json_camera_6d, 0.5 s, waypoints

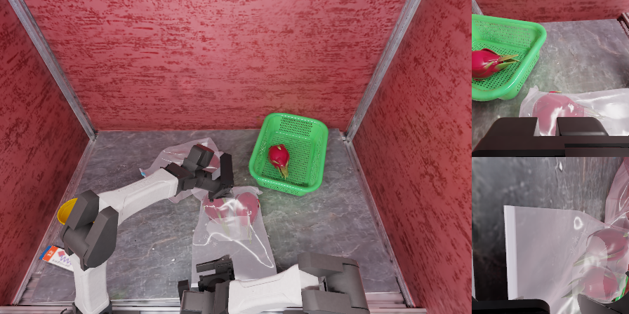R -19 338 815, -15 -10 98, -13 -98 -12, 73. L -18 130 902, 80 30 52, 7 81 -58, 0. Camera 886, 1 -64 -77
{"right": {"position": [-0.019, 0.338, 0.815], "rotation": [-0.981, 0.142, -0.133, -0.127, -0.985, -0.120], "gripper": 0.073}, "left": {"position": [-0.018, 0.130, 0.902], "rotation": [0.599, -0.495, -0.630, 0.067, 0.815, -0.576], "gripper": 0.000}}

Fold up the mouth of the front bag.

{"right": {"position": [-0.017, 0.319, 0.796], "rotation": [-0.981, 0.149, -0.125, -0.130, -0.981, -0.145], "gripper": 0.073}, "left": {"position": [-0.034, 0.149, 0.921], "rotation": [0.654, -0.509, -0.559, 0.096, 0.789, -0.607], "gripper": 0.000}}
